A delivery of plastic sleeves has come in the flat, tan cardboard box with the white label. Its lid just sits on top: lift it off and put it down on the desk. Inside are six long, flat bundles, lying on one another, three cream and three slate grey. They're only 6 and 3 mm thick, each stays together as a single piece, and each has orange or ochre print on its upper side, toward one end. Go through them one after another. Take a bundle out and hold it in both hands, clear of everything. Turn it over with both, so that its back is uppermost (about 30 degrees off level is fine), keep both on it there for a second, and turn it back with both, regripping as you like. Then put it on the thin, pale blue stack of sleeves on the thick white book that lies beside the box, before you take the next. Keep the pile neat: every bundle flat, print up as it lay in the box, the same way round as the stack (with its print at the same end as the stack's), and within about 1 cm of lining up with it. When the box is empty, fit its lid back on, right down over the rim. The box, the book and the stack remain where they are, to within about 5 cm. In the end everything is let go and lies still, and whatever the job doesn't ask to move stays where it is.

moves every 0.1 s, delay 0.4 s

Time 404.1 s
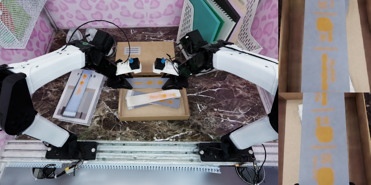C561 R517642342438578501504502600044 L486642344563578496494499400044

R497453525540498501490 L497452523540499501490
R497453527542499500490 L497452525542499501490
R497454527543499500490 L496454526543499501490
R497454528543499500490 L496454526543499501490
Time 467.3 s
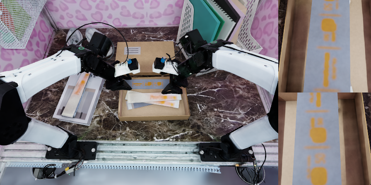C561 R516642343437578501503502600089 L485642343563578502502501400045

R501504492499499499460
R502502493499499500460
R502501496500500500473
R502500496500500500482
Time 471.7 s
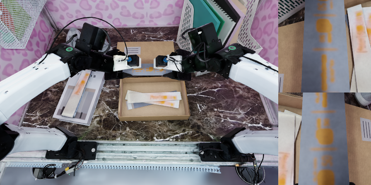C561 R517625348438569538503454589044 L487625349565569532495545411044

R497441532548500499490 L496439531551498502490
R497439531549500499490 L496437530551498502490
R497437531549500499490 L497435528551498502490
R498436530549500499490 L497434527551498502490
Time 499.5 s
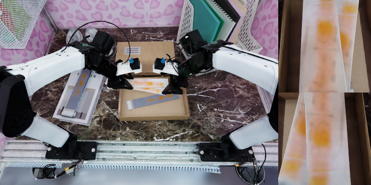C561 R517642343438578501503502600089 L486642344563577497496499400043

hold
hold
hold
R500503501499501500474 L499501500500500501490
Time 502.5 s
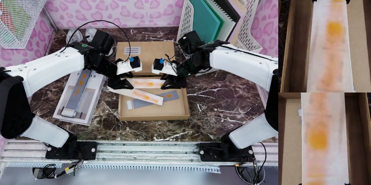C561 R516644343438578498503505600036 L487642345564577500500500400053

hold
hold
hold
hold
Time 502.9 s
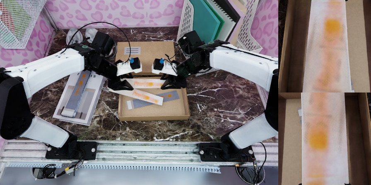C561 R516644343438578498503505600036 L486643344563578500501499400053

L500501500500501500472
L500501500500501500472
L500501500500500500483
L500500500500500500483
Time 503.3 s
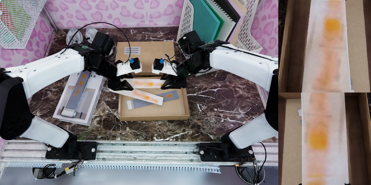C561 R516644343438578498503505600036 L486643344563578500501499400053

L500501500500500500483
R500496502503500500490 L500497502503500500490
R500493504506500500490 L500493504506500500490
R500483509514501500490 L500483508513500500490
R501473514521501500490 L501474512520501500490
R502460520531502499490 L501462518530501500490
R501453525537502499490 L500455522536501500490
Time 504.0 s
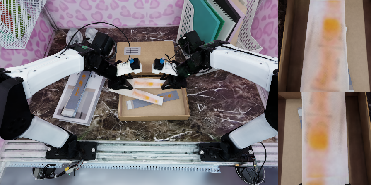C561 R516644343437578499503504600036 L486643344563578501501500400042

R501448529542502499490 L500451526541500500490
R501447532544502500490 L500449529543500501490
R501446533545502500490 L500449530544500501490
R501445533546502500490 L500448531544500502490
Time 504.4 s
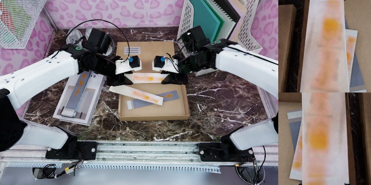C561 R516636346437577514502485599036 L486635346563576516501519402042

R501443532546503500490 L500446531545500502490
R502440532547503500490 L500444531546499502490
R502438531548503500490 L500442530547499501490
R502436530549502501490 L500440530547499501490
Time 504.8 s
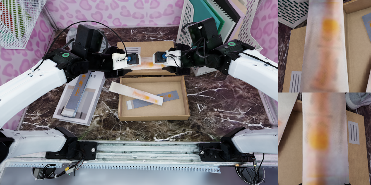C561 R516621353438566542502447585036 L487621352565562544501557418042

R501434529549503501490 L500438529548499502490
R501432528550503501490 L501435528549499502490
R502430526551503501490 L501434526549500501490
R502432525550503501490 L502436526549500501490
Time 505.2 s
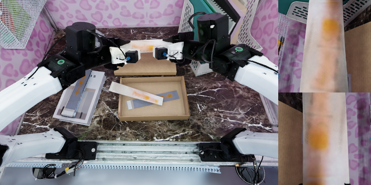C561 R517607361438544565501417556036 L487607360565539565502585447042

R502434523550503501490 L503437524548500501490
R501434521550502501490 L502437522548500501490
R502432517550502502490 L502435518549501501490
R502428514551502502490 L503431516550501501490
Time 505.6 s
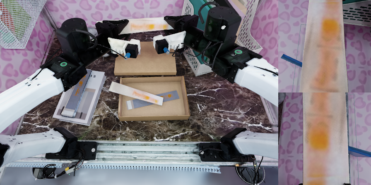C561 R517591369438512578500401515036 L487591368565507576503599489042

R502423511553502502490 L503426513552502501490
R502423507554502502490 L503425510553502501490
R502426504553502502490 L502428508552502501490
R502431502552502502490 L502432505551502501490
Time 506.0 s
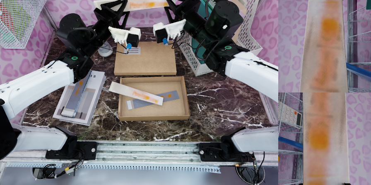C561 R517575380438477575499405470036 L487577380564472572503594533042

R502441498545501501490 L502443502545501501490
R502453496539501501490 L502453499538501501490
R502469494528501501490 L502468497528502501490
R501480495521501501490 L502479498520502501490
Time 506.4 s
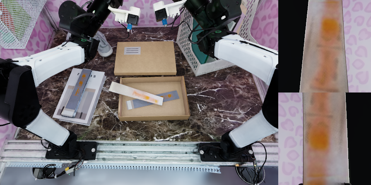C561 R517557388438449559498425434036 L487559388564445554503572569042

R501492497511501501490 L502491499511502502490
R501499500505501501490 L503498500505502502490
R501503502 L503502502
R500504504 L503503504
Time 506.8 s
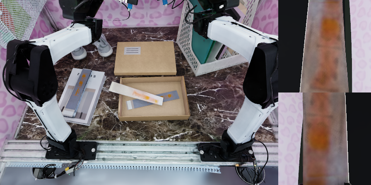C561 R517541389437430534498458409036 L488543390563428528504539592042

R500504505 L503503505
R501504506 L503503506
R500505507 L503503505
R500505507 L502503504
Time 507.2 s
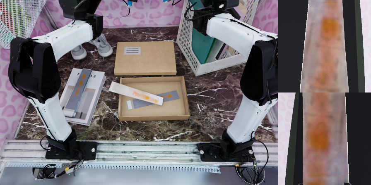C561 R517540388437429530498463407036 L488542388563426524504534594042

R500504505 L502502503
R500502503
R500501502
R500501502
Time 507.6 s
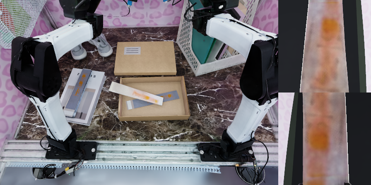C561 R517540388437428530497463407036 L488542389564427523504533594042

hold
hold
hold
hold
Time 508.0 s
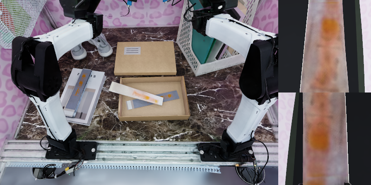C561 R517541389437429531497462407036 L488543390565427524504534594042

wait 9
R500504499497500500490 L500504497497500499490
R500508498494500500490 L500507496494500499490
R500517495487500500490 L500517492487500500490
R501518487483500501490 L500519485482500499490
R501523477476500500490 L500523475475500499490
R501527473471500500490 L501527470470500499490
R501535474466500500490 L501535471465500499490
R500541478463500500490 L500541476462499498490
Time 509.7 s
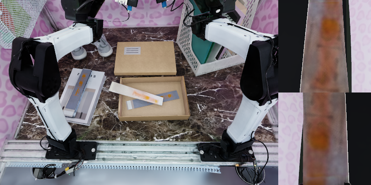C561 R517548391438432540497451413036 L488550392565431532504546589042

R500549483460500500490 L500548480459499498490
R500554485458500500490 L501553482457499498490
R500556485457500500490 L500555482456499499490
R500558484457500500490 L500556482456499499490
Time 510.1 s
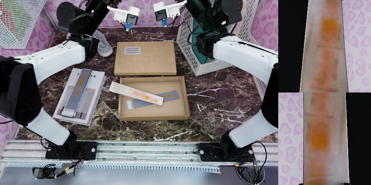C561 R517560381439450561498424436036 L487561382566448554503574567042

R500561482456500500490 L500558480455499499490
R501563481456500500490 L501561479455499499490
R500565479455500499490 L501563478455499499490
R500565477455500499490 L500563477455499499490
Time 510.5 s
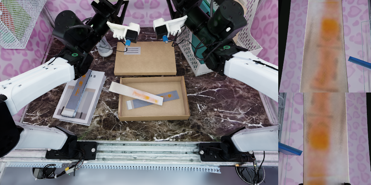C561 R517572376439475575499406467036 L487573376566471570502593536042

R500564475456500500490 L500561475455499499490
R499558472457499500490 L500556473457500499490
R499552471459499501490 L500550473458500498490
R499547470460498501490 L499546473459500498490
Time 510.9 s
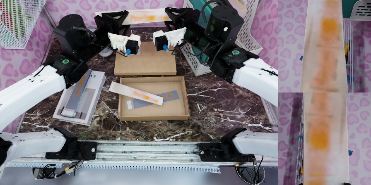C561 R517592369440514579501401517036 L487592369565510575501599486042

R498548471460498502490 L499547473459500498490
R499549471459499502490 L500548474458500498490
R499548471459499503490 L500548474458500498490
R498546471459499503490 L501546474459500497490
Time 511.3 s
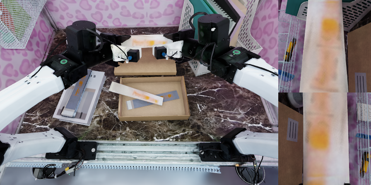C561 R517609362441543568501416554036 L487608362564540566500586449042

R498544470459499503490 L500545473459500497490
R498542470460499504490 L500544474459500496490
R498534473465500504490 L501536477464500496490
R497526477470500505490 L501529480469500496490
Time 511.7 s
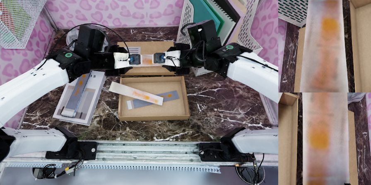C561 R517626354441568543502448585036 L487624354562566543499556417042

R497514484478500505490 L500517485478499496490
R497506490485500504490 L500510490484499496490
R497497495492501504490 L500501496492499496490
R497492499497501504490 L500496499496499496490
